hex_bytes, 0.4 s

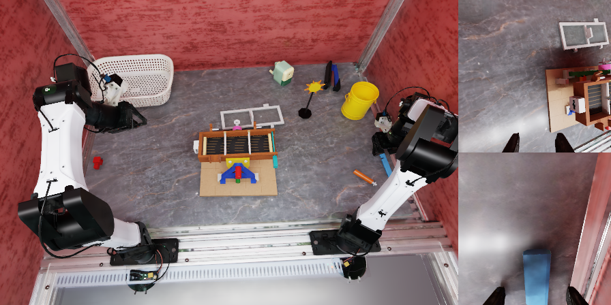R 529 815 452, 8 100 -1, 100 -8 5, 48. L -271 588 430, 43 81 39, 90 -43 -9, 30. Camera 831, -2 87 49, 100 2 0

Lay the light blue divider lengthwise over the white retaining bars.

7F17ED7FC7FC7D780C7DA7F97FB8008087F97FCAA1
